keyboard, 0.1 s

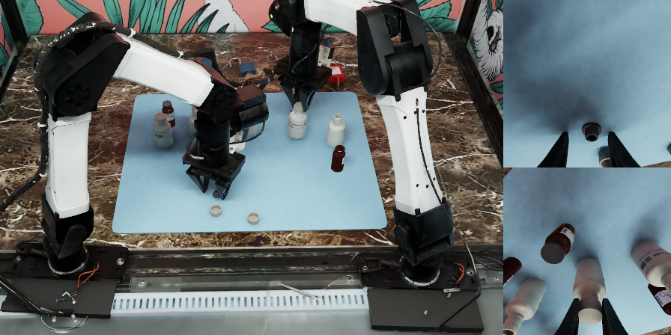R 104 775 934, 0 100 -2, 84 -1 -54, 22. L -70 840 750, -3 100 -2, 89 2 -45, 38. Camera 862, 0 72 69, 100 0 0

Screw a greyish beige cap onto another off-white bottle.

R> x22 L> x1
